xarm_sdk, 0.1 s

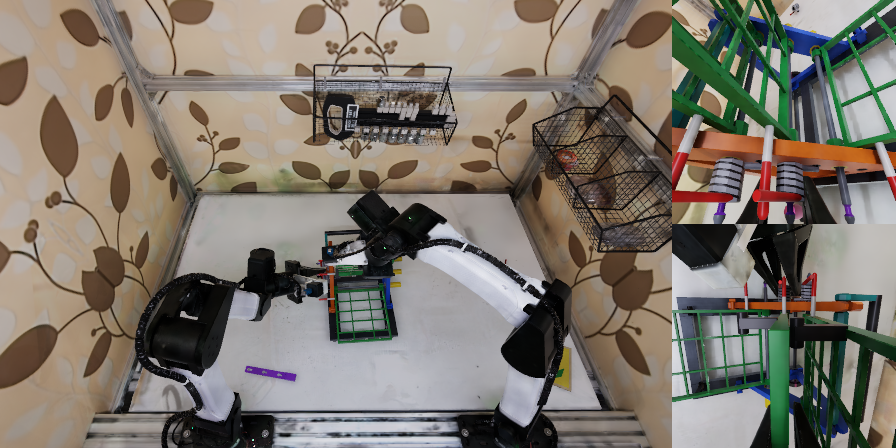R 313 2 215, 31 26 -92, 94 6 34, 12. L 352 105 94, 42 -84 -36, -70 -5 -71, 22. Camera -130 63 898, 63 0 -77, 0 -100 0
right.set_servo_cartesian([312.6, 2.1, 214.9, 159.8, -12.9, 98.1])
right.set_gripper_position(107)
left.set_servo_cartesian([351.8, 105.4, 93.8, -116.7, -37.3, -136.6])
left.set_gripper_position(201)

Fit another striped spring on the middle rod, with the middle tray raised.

right.set_servo_cartesian([300.7, 2.3, 226.4, 154.9, -13.7, 99.8])
right.set_gripper_position(103)
left.set_servo_cartesian([350.5, 108.5, 91.8, -117.4, -38.0, -135.8])
left.set_gripper_position(196)
